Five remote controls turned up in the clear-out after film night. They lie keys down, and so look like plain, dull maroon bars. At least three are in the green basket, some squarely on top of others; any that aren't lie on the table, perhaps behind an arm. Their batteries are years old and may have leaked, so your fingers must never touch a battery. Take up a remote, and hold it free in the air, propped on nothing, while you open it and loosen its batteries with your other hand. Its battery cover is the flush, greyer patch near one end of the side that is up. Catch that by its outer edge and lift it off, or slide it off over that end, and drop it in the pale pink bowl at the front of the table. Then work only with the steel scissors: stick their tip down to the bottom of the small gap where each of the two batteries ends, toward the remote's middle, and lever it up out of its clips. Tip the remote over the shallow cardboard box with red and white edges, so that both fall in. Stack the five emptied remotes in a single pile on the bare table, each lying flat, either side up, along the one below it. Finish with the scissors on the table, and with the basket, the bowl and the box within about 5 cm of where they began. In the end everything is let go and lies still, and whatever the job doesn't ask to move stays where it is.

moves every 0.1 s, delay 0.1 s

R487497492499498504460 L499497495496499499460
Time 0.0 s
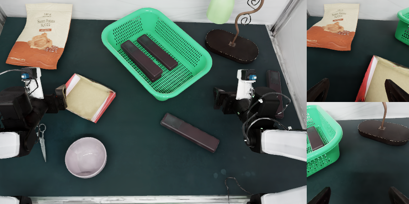C561 R573666351485548587599508513089 L426664352504543590600495498090

R474494485497497507460 L499494490491498498460
R473494483497497508461 L499491491492498498464
R470494480496497509482 L498488492492497497485
R470498477493498511491 L498493492490497497492
R465499473492497512500 L498495489488497497500
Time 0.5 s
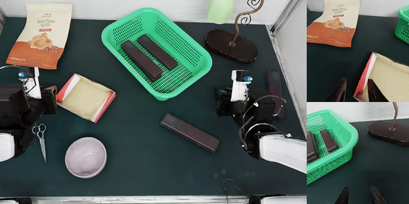C561 R564662347478546586597515518033 L426662348503550586600493500036

R472500478493498510500 L498494492491497497500
R474501478492499510500 L498493491490497497500
R473502477491499510500 L498493489489496497500
R466500473491498512500 L498489488489496497500
R474500478493499510500 L498489491492496498500
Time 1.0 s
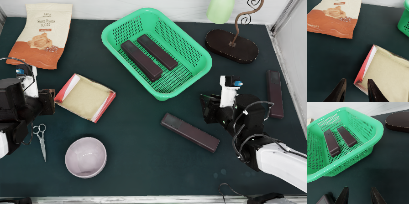C561 R549659339465547581593528523033 L426661344503561579600491504036

R476501478492500509500 L497491489490496498500
R475501478492500510500 L497493486488496498500
R468498475492499511500 L497489485487495497500
R476499480494500509500 L497488488490496498500
R477499481493500509500 L497491486488495498500
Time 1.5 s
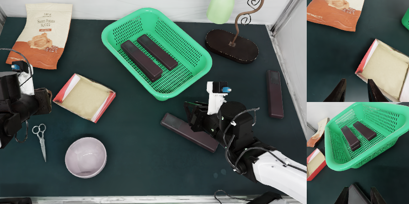C561 R535656330454546576587542527033 L425658340501571570599490509036

R475498480493500509500 L497494482486495498500
R468496476493499511500 L497492480485494497500
R476495482494500509500 L497493484488495498500
R477494484495501509500 L497495482488495498500
R474491484495501510500 L497497480486495498500
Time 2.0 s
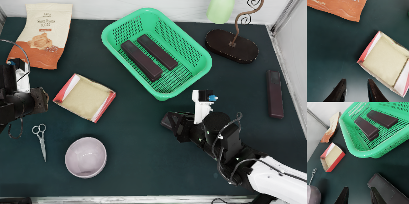C561 R523656321445545570580553529033 L424657335500581559598489515036

R466488480495499512500 L497496479485494498500
R473488487496500510500 L497496484488495499500
R472485490497501511500 L496500482486495499500
R468483489497501513500 L496504479484494499500
R461480484497499514500 L496504478483494499500
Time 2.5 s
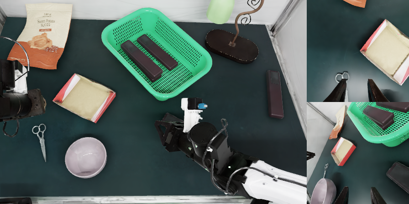C561 R512655313438545564573562527033 L424656329499589546597490521036

R468481490498500513500 L496502482487494499500
R469479491498501513500 L496503482486494499500
R467480489498501514500 L496503481485494499500
R460479484497499515500 L495504481484493500500
R468480489498500513500 L495502483487494500500
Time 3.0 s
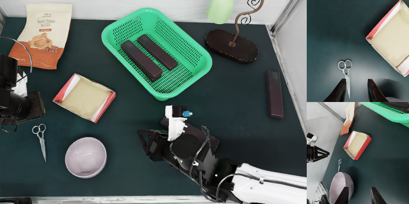C561 R499652305430540559564572527033 L424658323498595530596493527036

R468479490498500514500 L495503483486494500500
R465478488497500514500 L495503483485493500500
R459479483496499515500 L495503483484493501500
R467480488497499513500 L495502485486494501500
R468480488497500514500 L495507484490495501500
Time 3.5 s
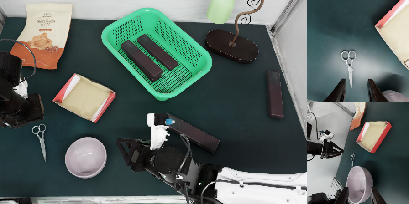C561 R485649297422533553553581527033 L423660318497599514594498533036

R468481488497500514500 L496511485494496501500
R465481485497499513500 L496514485495497501500
R469481487497499513500 L496515485496497501500
R478482494498501511500 L496509491498498501500
R482484496499501509500 L496504495
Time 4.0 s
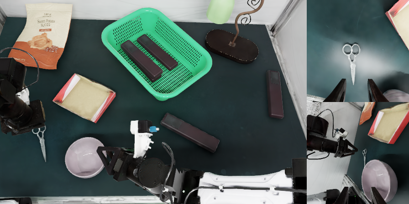C561 R474646291417526549542587524033 L423665314497600506594501535036

R484487496499501508500 L496500497
R484488495499500507500 L496499497
R485489495499500506500 L496499495
R486489496499500506500 L497499495
R487489496499500506500 L498499496
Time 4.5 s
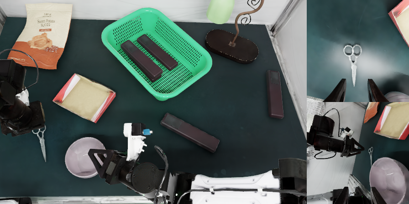C561 R470644289415522548537590523033 L422666314496600507593501536036

R487490496499500505500 L499499497
R487491496499500505500 L500500497
R489491497500500504500 L500500497
R492492499500501503500
R495493500
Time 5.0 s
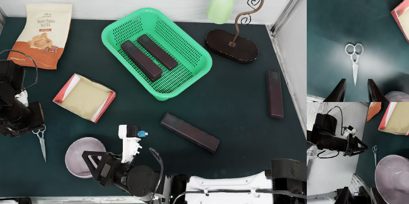C561 R467643287414520547533592522033 L422665313496600506593502536036

R495493501
R495494500
R495494500
R496496500
R498498500
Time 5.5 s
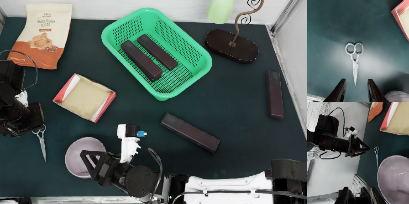C561 R466641287414518548532592522033 L422665313496600506593502536036

hold
hold
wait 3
L500503500
L499506501
L498509501
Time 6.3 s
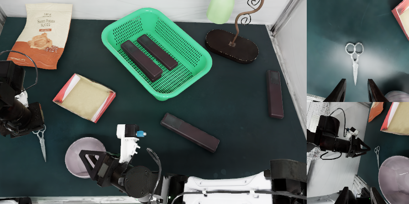C561 R465641287414518548532592522033 L422666312496600505593502536036

L498509503501499500500
L498510505
L498510506
L498511506
L498512506
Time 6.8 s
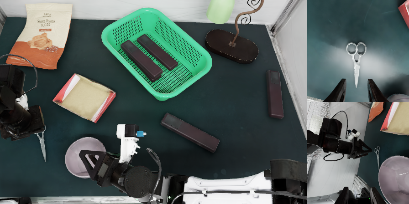C561 R465641287414518548532592522033 L421668312496600506593502537036

L498513505
L498513505
L498513505501500500500
L498513506
L498512506
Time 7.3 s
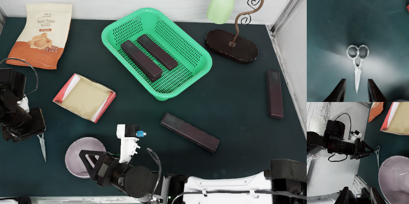C561 R465641287414518548532592522033 L420672312496600506592502539036

L498511506
L499511505
L499512505
L500511504
L500511505
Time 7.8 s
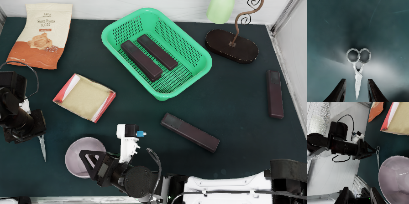C561 R465641287414518548532592522033 L420675312496600506592502539036

L500512505
L500511505
L500511504
L500509504
L500509504
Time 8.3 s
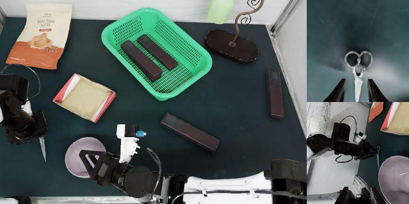C561 R465641287414518548532592522033 L420678312496600506592502539036

L500510504
L500510504
L500510503
L500509503
L500509503
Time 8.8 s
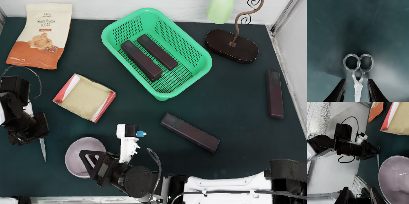C561 R465641287414518548532592522033 L420680312496600506592502539036

L500509504
L500510504
L500510504
L500510503
L500500500500500500500
